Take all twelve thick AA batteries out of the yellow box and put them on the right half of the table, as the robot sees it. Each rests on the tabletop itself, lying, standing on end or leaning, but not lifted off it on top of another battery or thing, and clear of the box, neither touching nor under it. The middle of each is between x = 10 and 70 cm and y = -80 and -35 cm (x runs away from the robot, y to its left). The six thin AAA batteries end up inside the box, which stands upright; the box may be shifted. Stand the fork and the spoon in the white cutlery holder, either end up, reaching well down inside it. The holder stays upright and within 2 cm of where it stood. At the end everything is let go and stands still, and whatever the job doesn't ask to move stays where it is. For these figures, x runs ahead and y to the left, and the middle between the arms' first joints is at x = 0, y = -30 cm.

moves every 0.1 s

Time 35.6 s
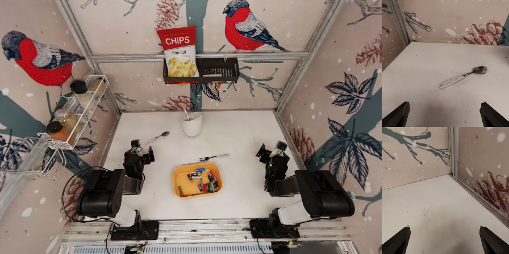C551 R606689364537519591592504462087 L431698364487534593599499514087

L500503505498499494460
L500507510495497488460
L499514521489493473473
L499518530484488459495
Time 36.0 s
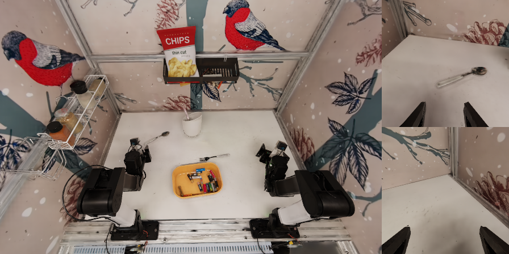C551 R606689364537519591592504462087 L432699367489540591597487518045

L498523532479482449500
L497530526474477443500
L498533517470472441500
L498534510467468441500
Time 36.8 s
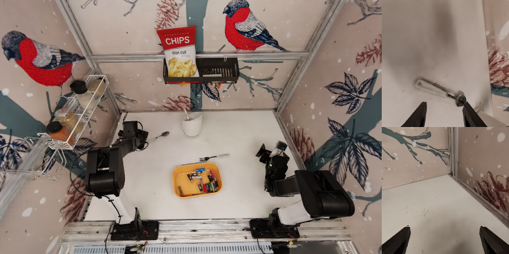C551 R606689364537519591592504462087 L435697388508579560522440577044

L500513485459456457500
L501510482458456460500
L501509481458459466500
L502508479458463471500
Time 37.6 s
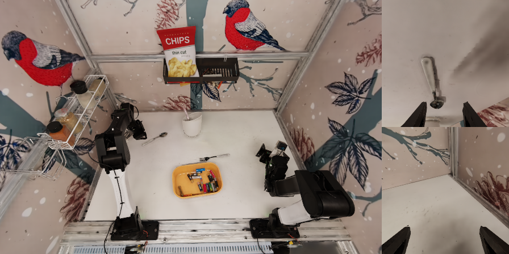C551 R606689364537519591592504462087 L433696399527594522452493588044

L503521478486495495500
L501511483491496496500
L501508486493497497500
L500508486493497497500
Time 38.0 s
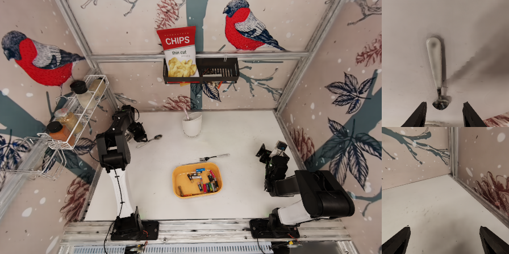C551 R606689364537519591592504462087 L433700397529594516450501586044

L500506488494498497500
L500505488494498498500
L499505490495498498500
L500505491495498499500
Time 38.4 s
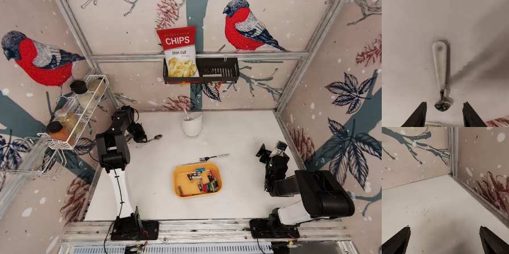C551 R606689364537519591592504462087 L433701396530594514448503586044

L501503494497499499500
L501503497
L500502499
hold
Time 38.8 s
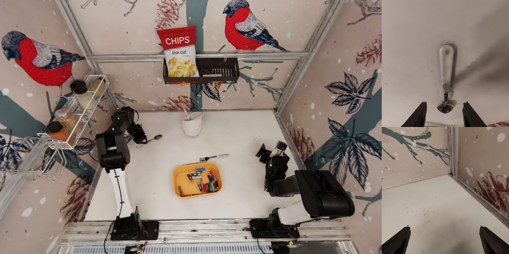C551 R606689364537519591592504462087 L433701395530594512448506585044

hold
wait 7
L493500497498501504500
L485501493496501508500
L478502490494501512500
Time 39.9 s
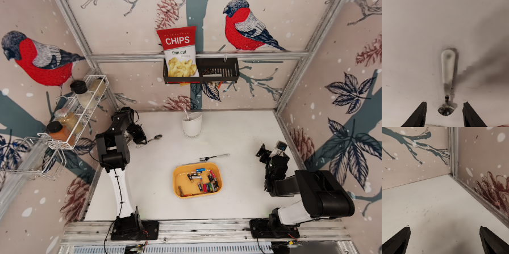C551 R606689364537519591592504462087 L432702394529595510447507585044

L473502487493501515500
L471502486492502516500
L470502485491503517500
L477509489493502513500
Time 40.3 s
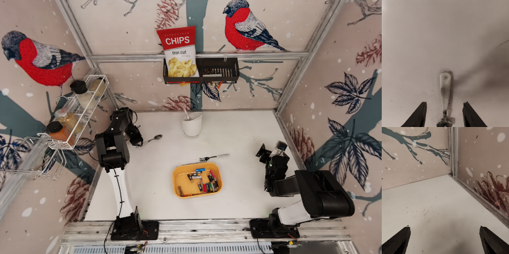C551 R606689364537519591592504462087 L426704391517598503447506584044

L485515492496502509500
L491517495497502506500
L494518496498502504500
L495515499499502504500
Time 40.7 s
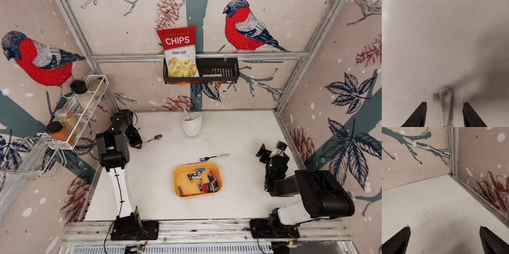C551 R606689364537519591592504462087 L424708389513599501447507584044

L496512499500502503500
L496508499500502503500
L496505499500502503500
L496504499500502503500
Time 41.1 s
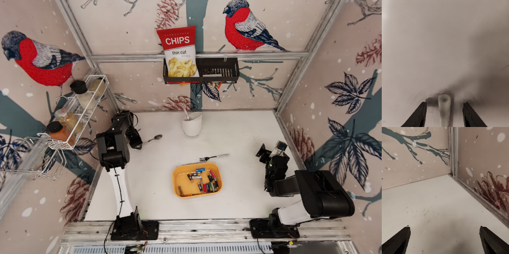C551 R606689364537519591592504462087 L424710390513599501447506585044

L496503498499502503500
L496503497499501503500
L497502498
L498502498
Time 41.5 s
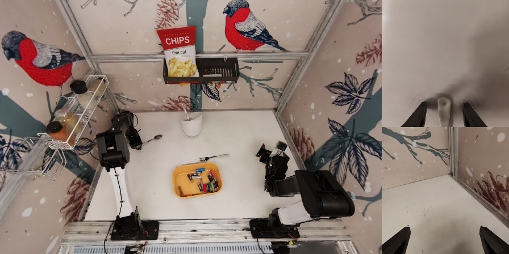C551 R606689364537519591592504462087 L423711389512599500447506585044

hold
L499502499
L499504499
L499505499
L499507499
L499507499
L499507498
L499506498
L500507498
L499507498
L499506498
L499506498
L499506498
L499507498
L499507498
L499506498
L499506498
L499506498
L499504498499500501460
L499502498499500501460
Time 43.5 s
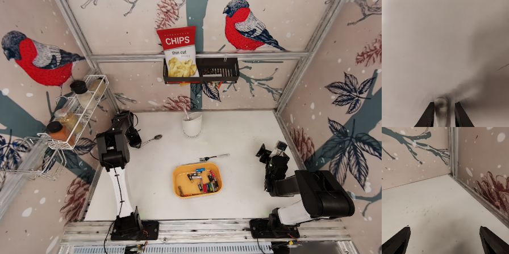C551 R606689364537519591592504462087 L423711390510599502448504585019

L502501495498500500477
L502501495498500500487
L501501495498500500487
L501501495498500500487
L502492496
L502482496
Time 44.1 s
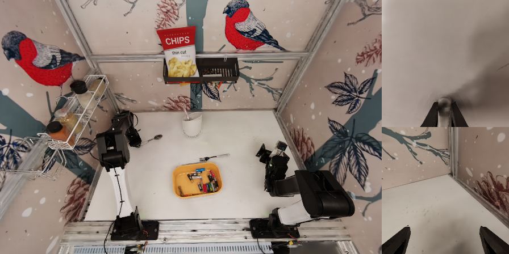C551 R606689364537519591592504462087 L423711390510599502448504585014

L507461501502508499490
L511441509507516499490
L523424522517534499490
L535413530526548498490
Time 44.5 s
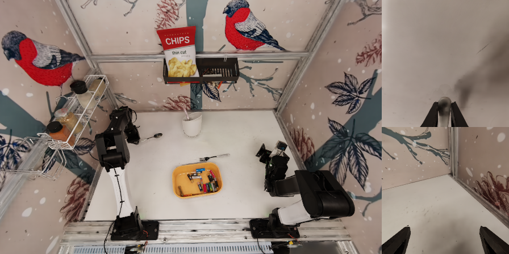C551 R606689364537519591592504462087 L423704390510599501458503591014

L546406530532559500490
L553402531536565501490
L554400527538566505490
L553400525540567507490
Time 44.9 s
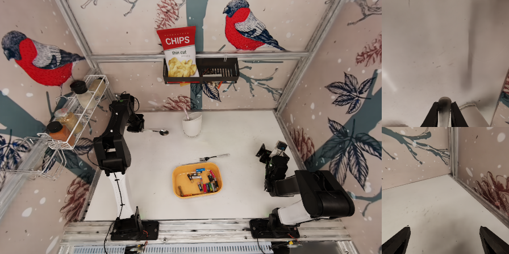C551 R606689364537519591592504462087 L436680392517596522520475595014

L553398518542566511490
L554395514545565513490
L556392508548564515490
L557389506552562516490
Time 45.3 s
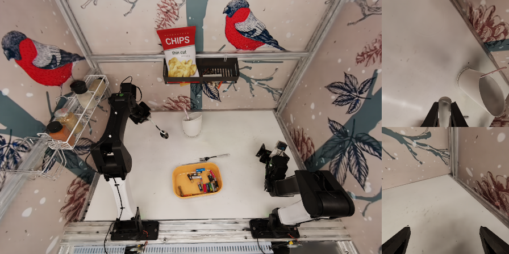C551 R606689364537519591592504462087 L447661391527588539571455553014

L559390509556559515490
L561393512559556514490
L565397520562552510490
L569399525565550506490
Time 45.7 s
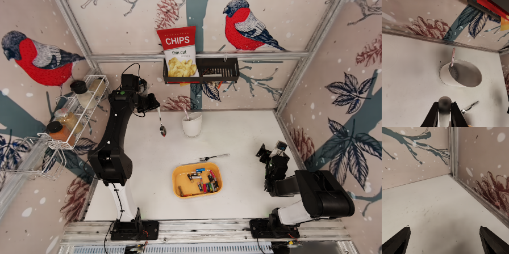C551 R606689364537519591592504462087 L458645394542571556589455490014

L572404527566546501490
L574409527566544496490
L571426524561541492490
L568444520556539490490
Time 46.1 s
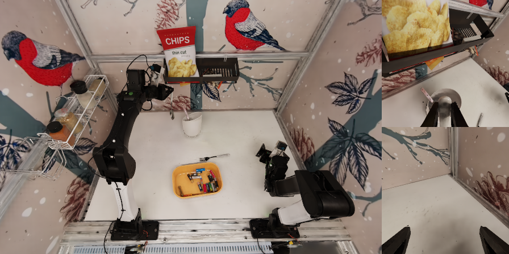C551 R606689364537519591592504462087 L474632407567538564574471439014

L560464511547536490490
L553471502543533490490
L541469492536527491490
L531465486531522492490
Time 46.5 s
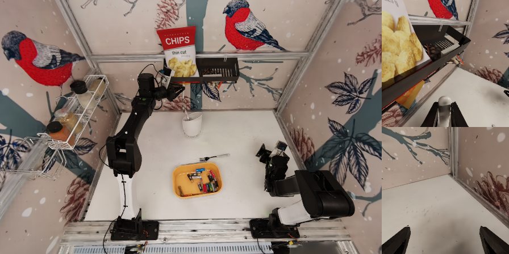C551 R606689364537519591592504462087 L486636415584516552554485417014

L521463483524516494490
L515465484519511496490
L511471485514509497490
L510477487511507498490
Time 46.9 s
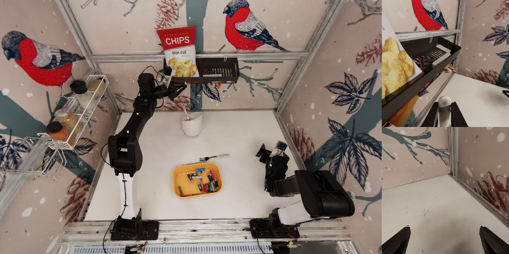C551 R606689364537519591592504462087 L488633415588508547548494412014

L510479488509506498490
L509481489508506498490
L508483490507505498490
L505485493506503499490
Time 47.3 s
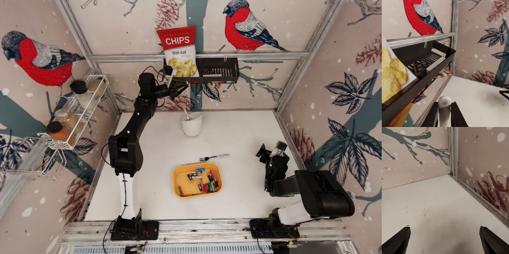C551 R606689364537519591592504462087 L490630414590505543544497410014

L502489496504501499490
L500492498
L499493499
L499495499
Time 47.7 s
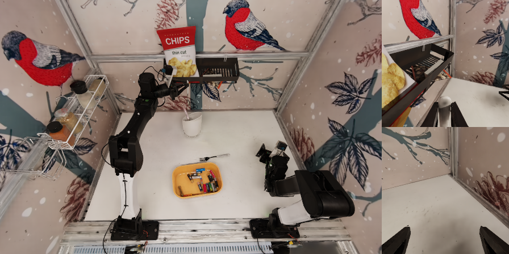C551 R606689364537519591592504462087 L491629413590503543543499410014

L499495499
L499496499
L499496499
L499496499
L499496499
L500496499
L500496499
L500497499
L500498499
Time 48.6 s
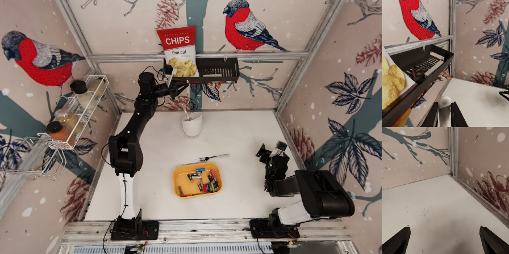C551 R606689364537519591592504462087 L491628413590503543543499410014

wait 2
L499507498500499500490
L499515497501497500490
L498533495502494500490
L497546494504492500490
L497553494507490500490
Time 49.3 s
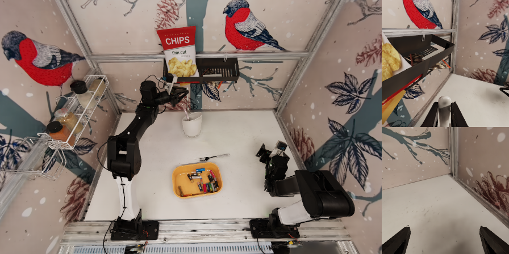C551 R606689364537519591592504462087 L490637411589505546546496411014

L496551495510489499490
L495547495513488499490
L495541494515488499490
L494538493516488498490
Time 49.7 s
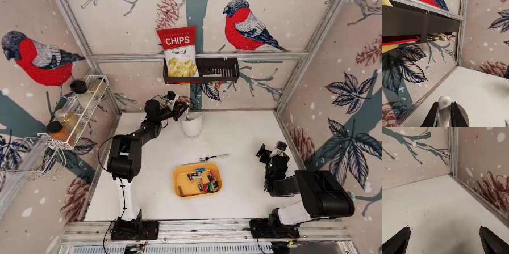C551 R606689364537519591592504462087 L490659408584506554554496416014

L494538493516489498490
L495534496514491498490
L495534499510492499490
L496534500506494500490
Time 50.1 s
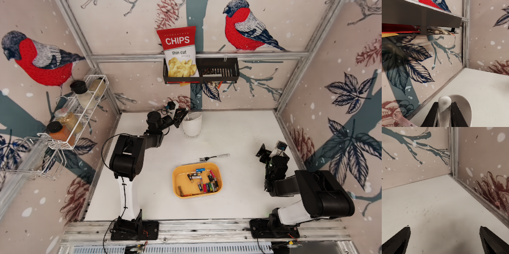C551 R606689364537519591592504462087 L489667406579497562562505421014

L496534499504495500490
L498528500503497501490
L498525500
L499522500
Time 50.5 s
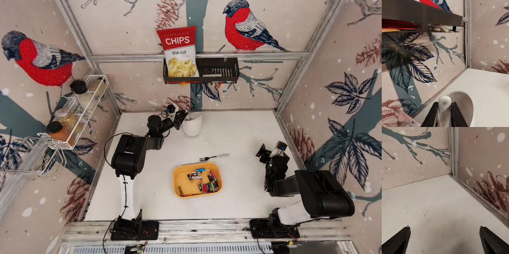C551 R606689364537519591592504462087 L489669406577494563563507423014

L499522500
L499524500
L499524500
L499522500
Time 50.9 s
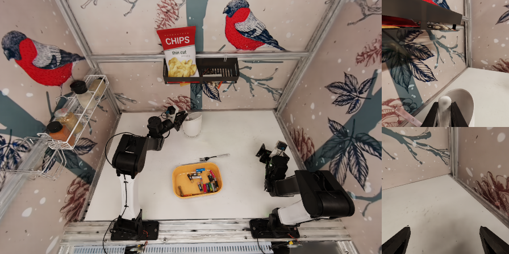C551 R606689364537519591592504462087 L488671406577494563564508423014

L500515500
L500505500
hold
L500498500
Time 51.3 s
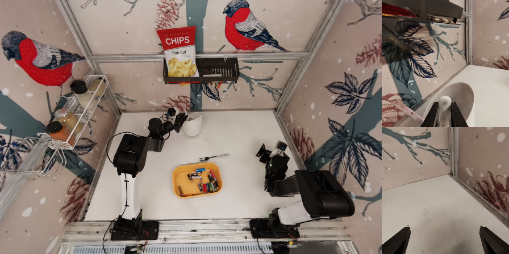C551 R606689364537519591592504462087 L488675405577495564564508424014

hold
hold
L500500500499500500524
L500500500499500500524
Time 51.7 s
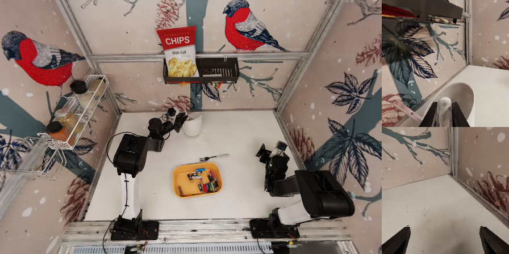C551 R606689364537519591592504462087 L488675405577495564564508424026

L500500500499500500520
hold
hold
hold
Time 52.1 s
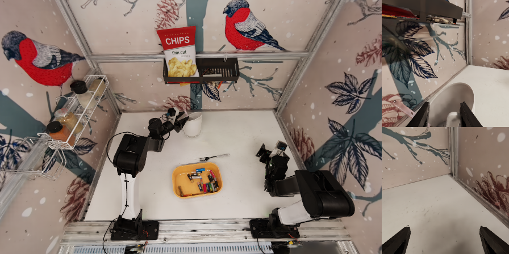C551 R606689364537519591592504462087 L488675405577495564564508424037

L496491498
L493483496
L470473491491496499500
L449462486484492498500
L427465478476486495500
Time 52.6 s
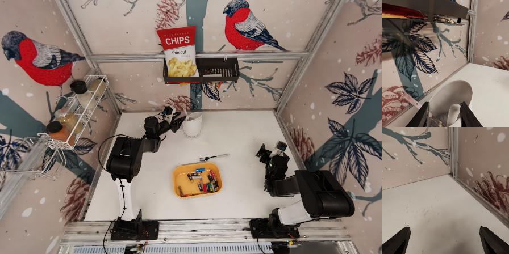C551 R606689364537519591592504462087 L480670402573502568568501427037

L415476474469482493500
L418501464464479492500
L424518457461477491500
L429525449466471497500
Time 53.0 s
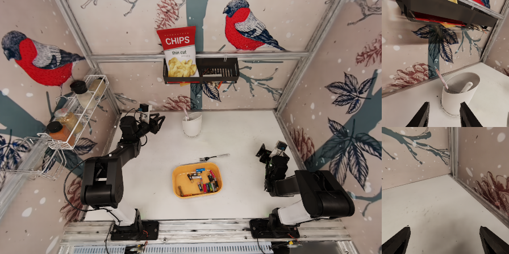C551 R606689364537519591592504462087 L455663388556518581583479448037

L429524444473465504500
L433521444482462515500
L434521445487462523500
L446521458490469523500
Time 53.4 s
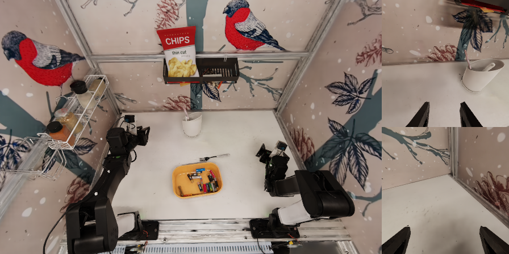C551 R606689364537519591592504462087 L439665369522535591597484482037

L456521469491476519500
L470517483493485513500
L480512490495491508500
L488504494498495504500
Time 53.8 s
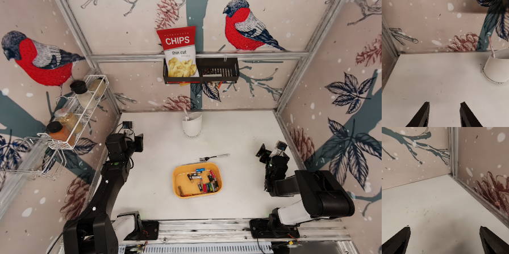C551 R606689364537519591592504462087 L432669364504543590600496497037

L491500496500497502500
L493498496
L494497496
L496497497
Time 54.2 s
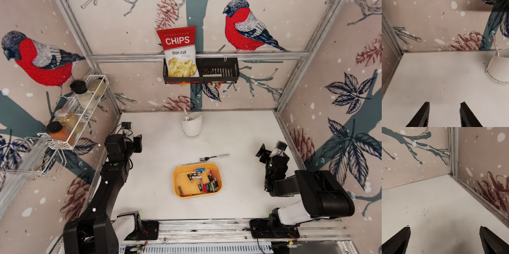C551 R606689364537519591592504462087 L430670363502544590600498499037

L499497499
hold
hold
hold
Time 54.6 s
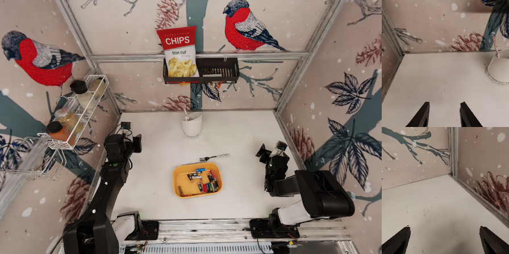C551 R606689364537519591592504462087 L430669363502543590600498499037

R497502503500500505460
R494504506499501510460
R484509513497502522474
R475512520495503531495
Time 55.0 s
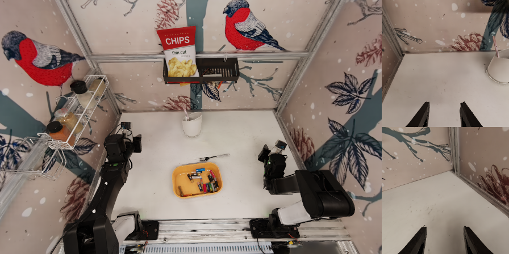C551 R603690367534524591591514462044 L430669363502543590600498499037

R468516522490505538500
R466522520485507541500
R464528515479508540500
R461532510475508539500
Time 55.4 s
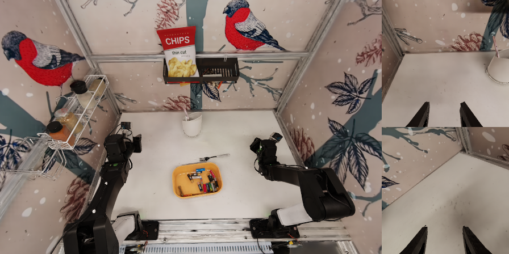C551 R592691376524542587579544457043 L430669363502543590600498499037

R458536503470508536500
R456539497466508534500
R455537489462508532500
R454534483460509530500
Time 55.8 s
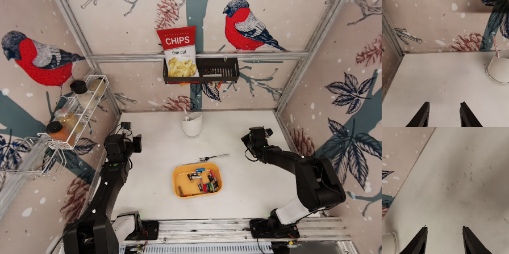C551 R577696381510569572559554440043 L430669363502543590600498499037

R454530475457511527500
R454528468455511525500
R456523460452512523500
R458519455449513521500
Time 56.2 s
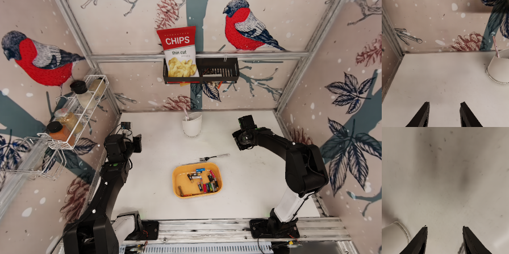C551 R562699379494590543540541418043 L430669363502543590600498499037

R461515450449514518500
R462513446449514515500
R474519448458512510500
R485523455467509506500
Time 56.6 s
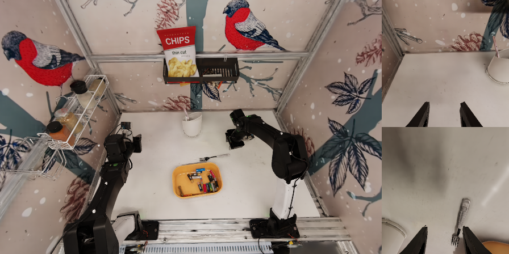C551 R550701372481598509526514404043 L430669363502543590600498499037

R495518465478506502500
R498510475485503500500
R500505483491502499500
R500504486493501499500
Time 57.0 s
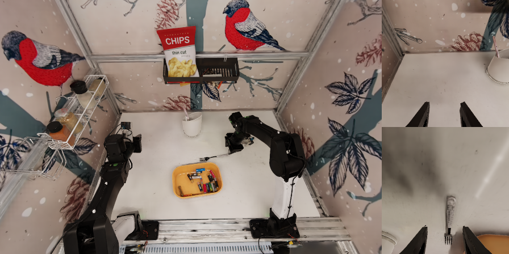C551 R549704368479598500522504403043 L430669363502543590600498499037

R500504487493500499500
R501504487493500499500
R501504489494500499500
R500503492496500499500
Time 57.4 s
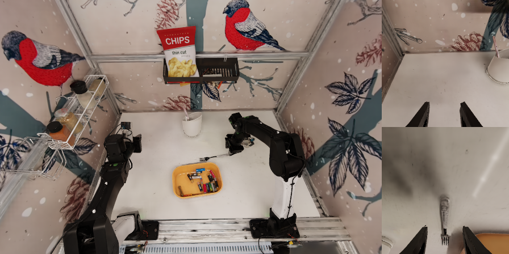C551 R549704366480598496522501402043 L430669363502543590600498499037

R500502496
hold
hold
hold
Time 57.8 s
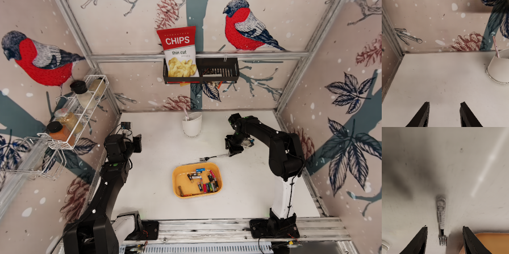C551 R549704365480598494522498403043 L430669363502543590600498499037

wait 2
R500508504
R500517507500499500500
R500524507
R500526507
R500520506
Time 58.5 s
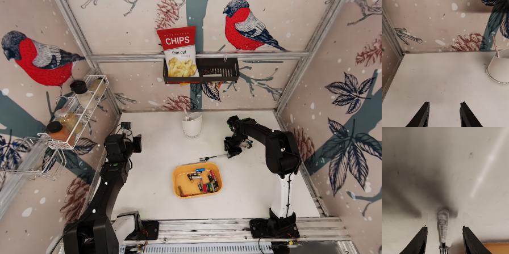C551 R549711366481598492522496403043 L430669363502543590600498499037

R501517504
R501514503
R502512502
R502509501
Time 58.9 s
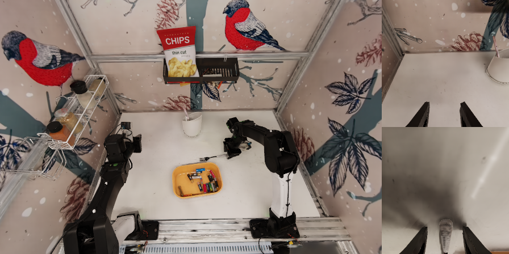C551 R548714366480598493522497403043 L430669363502543590600498499037

R502506500
R502506500
R502506500
R502506500
R502506500
R502506499
R501506498
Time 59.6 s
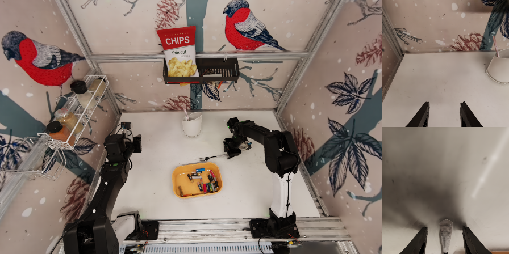C551 R548714366480598493522498403043 L430669363502543590600498499037

R501505498
R502506498
R502505499
R502506498
R502505498
R502504498500499499460
R502502499500499499460
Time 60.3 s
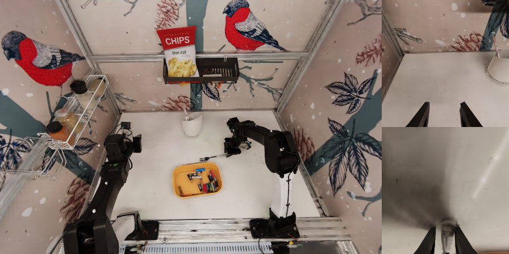C551 R548714367479598494522499402022 L430669363502543590600498499037

R503501497499499499478
R503501496499499498487
R503501496499499498487
R503501496499499498487
R503492497
R503482497
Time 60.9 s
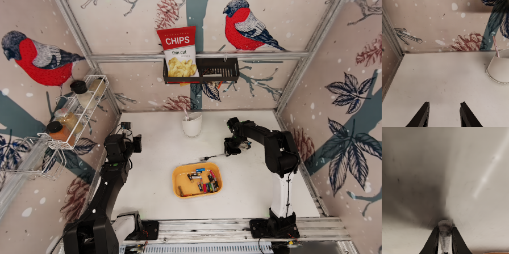C551 R548714367479598495522500403014 L430669363502543590600498499037

R498462505505492500490
R492442514511485501490
R481425532525471503490
R472416541536459504490
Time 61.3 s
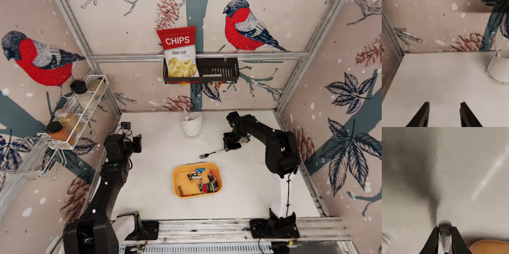C551 R546704372478598501537509408014 L430669363502543590600498499037

R467410542543451502490
R465407542547448500490
R466404539550448497490
R466399537553449495490
